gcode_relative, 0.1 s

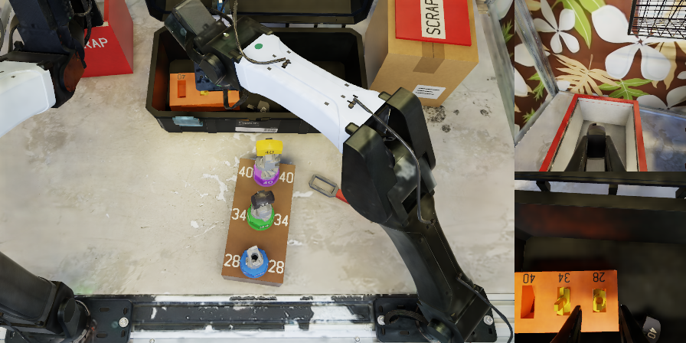R 444 53 87, 52 3 -85, 6 -100 0, 31. L 528 318 215, 92 27 -28, 27 -96 -2, 16. Camera 4 9 721, 35 -2 -94, -1 -100 2

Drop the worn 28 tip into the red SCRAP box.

T1 G91 G1 X0.0 Y0.0 Z0.0 A0.0 B0.0 C0.0 S30.7
T2 G91 G1 X-0.2 Y0.4 Z0.4 A0.1 B-0.1 C-0.1 S0.1
